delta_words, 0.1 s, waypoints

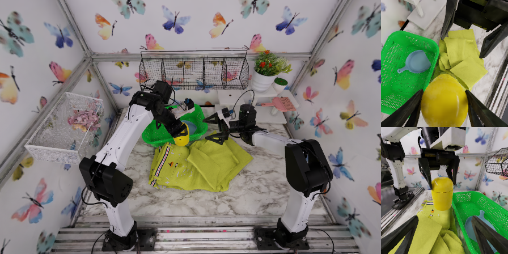R 76 561 447, -100 5 -7, -7 2 100, 95. L -42 533 432, 47 85 25, 50 -2 -87, 76. Camera 798, 0 77 63, 100 0 0

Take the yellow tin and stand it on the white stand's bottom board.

R right 1 away 1 tipaway 0 open 1 L right 3 up 5 away 2 tipaway 1 tipright 1 close 40
